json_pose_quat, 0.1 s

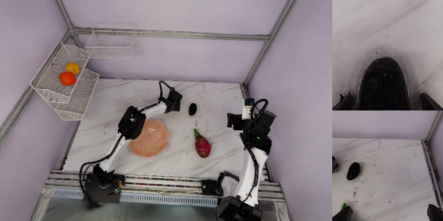R 286 -349 273, 85 7 -51, 8 -100 0, 88. L 512 -21 17, 62 -3 -78, -7 -100 -1, 76. Camera -182 -20 975, 56 2 -83, 5 -100 1
{"right": {"position": [0.286, -0.349, 0.273], "rotation": [0.021, -0.870, -0.034, -0.492], "gripper": 0.088}, "left": {"position": [0.512, -0.021, 0.017], "rotation": [0.006, 0.944, -0.035, 0.329], "gripper": 0.076}}

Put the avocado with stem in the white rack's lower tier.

{"right": {"gripper": 0.089}, "left": {"position": [0.514, -0.022, 0.020], "rotation": [0.008, 0.943, -0.035, 0.332], "gripper": 0.066}}
